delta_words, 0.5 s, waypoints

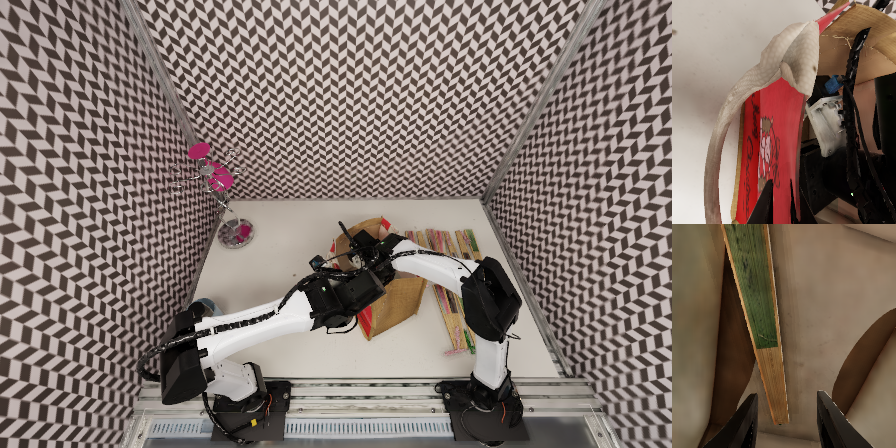R 103 804 402, -7 99 9, 75 -1 67, 41. L 20 679 348, 10 71 69, 74 -52 42, 12. Camera 872, -1 77 64, 100 1 0

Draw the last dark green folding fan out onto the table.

R left 6 up 1 near 2 tipaway 1 ccw 1 tipleft 1 open 1 L right 0 tipaway 0 close 12
